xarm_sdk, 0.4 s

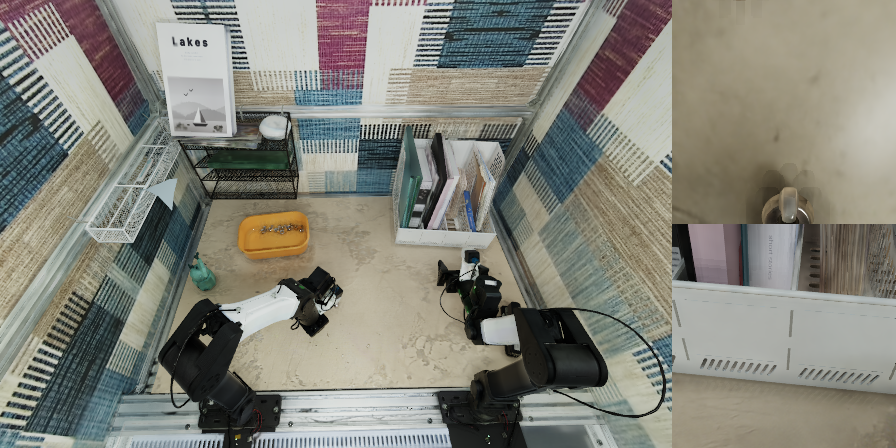R 368 -316 98, 97 -2 -26, -1 -100 4, 89. L 217 124 23, 10 -12 -99, -77 -64 0, 21. Camera -104 64 904, 62 -1 -79, -2 -100 0
right.set_servo_cartesian([368.0, -316.0, 97.9, 171.6, -74.9, 7.7])
right.set_gripper_position(850)
left.set_servo_cartesian([217.4, 123.8, 23.0, 179.7, -9.0, -50.3])
left.set_gripper_position(197)

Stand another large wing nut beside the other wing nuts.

right.set_servo_cartesian([368.1, -316.1, 98.1, 171.7, -74.9, 7.7])
left.set_servo_cartesian([239.7, 118.9, 84.2, 179.8, -11.2, -49.4])
left.set_gripper_position(209)
